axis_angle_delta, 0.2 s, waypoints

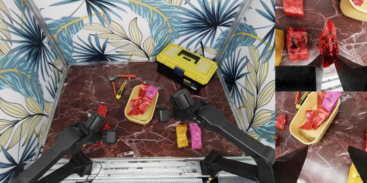R 226 -112 176, 45 38 -81, 26 -92 -29, 71. L 132 204 112, 33 -23 -92, -11 -97 21, 15. Camera -109 24 869, 55 2 -83, 0 -100 -2

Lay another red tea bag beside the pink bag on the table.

right position: 0.5 0.4 -0.3; rotation: -0.04 0.60 -0.80 2.0; gripper: 7.0
left position: 0.1 0.0 -0.3; rotation: -0.03 -0.97 0.24 0.4; gripper: 0.0
